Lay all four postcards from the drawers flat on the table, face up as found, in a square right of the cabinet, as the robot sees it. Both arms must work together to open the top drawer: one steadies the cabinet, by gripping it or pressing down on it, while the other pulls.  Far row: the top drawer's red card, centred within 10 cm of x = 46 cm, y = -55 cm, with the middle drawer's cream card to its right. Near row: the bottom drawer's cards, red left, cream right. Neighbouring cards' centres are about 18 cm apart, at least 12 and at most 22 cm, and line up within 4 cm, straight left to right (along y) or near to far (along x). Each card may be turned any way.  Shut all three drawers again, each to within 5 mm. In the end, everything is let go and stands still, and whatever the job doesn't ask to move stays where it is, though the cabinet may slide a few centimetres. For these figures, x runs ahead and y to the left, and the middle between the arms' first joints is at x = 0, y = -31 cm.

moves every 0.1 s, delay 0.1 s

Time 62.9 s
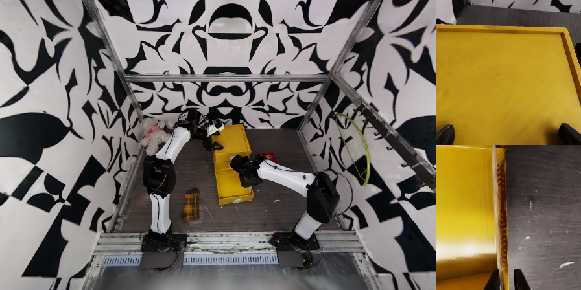C551 R543701350519595526597477512010 L504668394583555514517500401089

R492512496499499498491 L495517500497499505500
R495511496 L495517500497499505500
R503510496499500496500 L495517500497499505500
R504510496498501496500 L495517500497499505500
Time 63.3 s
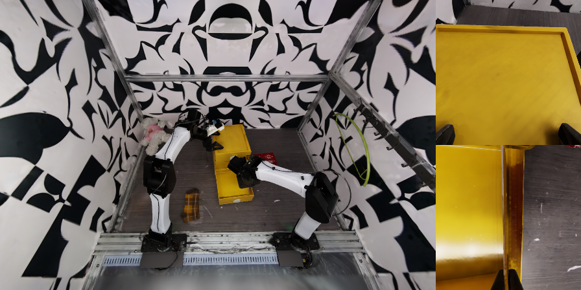C551 R539701349517595527597479514003 L504668394583555514517500401089

R504510496498501496500 L495516500497499505500
R505510496498501496498 L495516500497499505500
R504510496498501496498 L495516500497499505500
R505509496498501496498 L495516500497499505500
R505509497498501496498 L495517500497499505500
R506509497498501496498 L495517500497499505500
R506509496498501496498 L495516500497499505500
R505509496498501496498 L495517500497499505500
R505509496498501496498 L495517500497499505500
R506509496498501496498 L495517500497499505500
R506509496498501497498 L495517500497499505500
R506509496498501497498 L495516500497499505500
R505499495498501496498 L495516500497499505500
R503488495498501495498 L495516500497499505500
R501468494498501494498 L495516500497499505500
R500449493499501494498 L495517500497499505500
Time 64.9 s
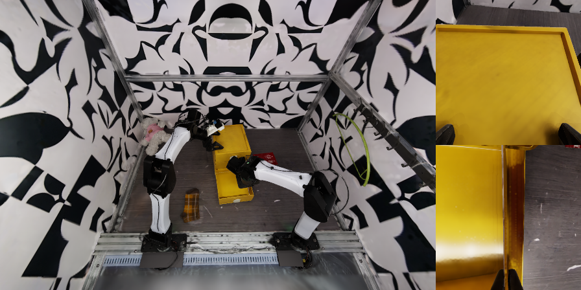C551 R539701349519594527596477514002 L504668394583555514517500401089

R505434493500501495498 L495517500497499505500
R511431492501501495498 L495516500497499505500
R523451493499500495498 L495517500497499505500
R532470493498500496498 L495517500497499505500
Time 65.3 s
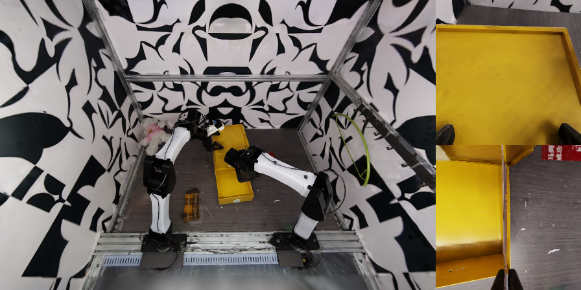C551 R538686350522593528596474512002 L504668394583555514517500401089

R527484493498499497498 L495517500497499505500
R517485496 L495517500497499505500
R507485497502497503498 L495517500497499505500
R503487498502498503498 L495517500497499505500
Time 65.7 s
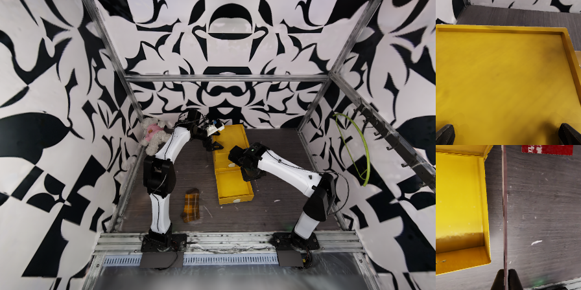C551 R545681349529593524594468512002 L504668394583555514517500401089

R502487498502498504498 L495517500497499505500
R501487498502498504498 L495517500497499505500
R501488498502498504498 L495516500497499505500
R500492499501499503498 L495516500497499505500
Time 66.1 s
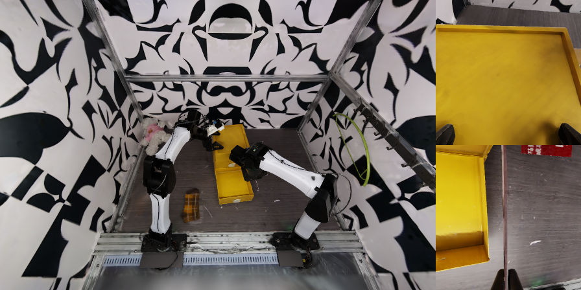C551 R545679348527593526594469513002 L504668394583555514517500401089

R499497500 L495517500497499505500
L495516500497499505500
R498501500 L495517500497499505500
R498501500 L495517500497499505500
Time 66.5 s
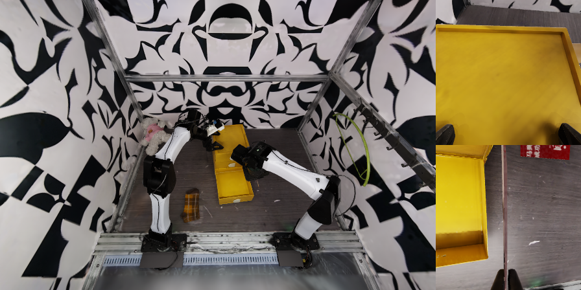C551 R546678348526593527594470513002 L504668394583555514517500401089

R498501500 L495516500497499505500
R498501501 L495517500497499505500
R498501501 L495517500497499505500
L495517500497499505500
L495516500497499505500
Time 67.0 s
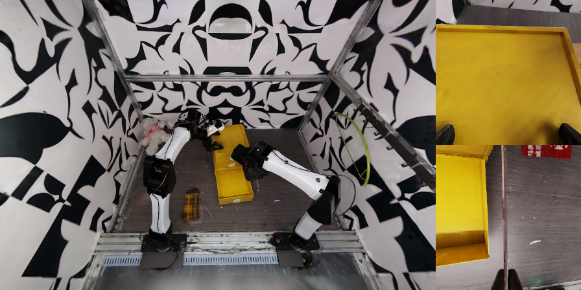C551 R545678348525593527595471513002 L504668394583555514517500401089

L495516500497499505500
L495517500497499505500
R512501502500500497498 L495516500497499505500
R525501502500501496498 L495517500497499505500
R550501504500502492498 L495517500497499505500
R571500504501502489498 L495517500497499505500
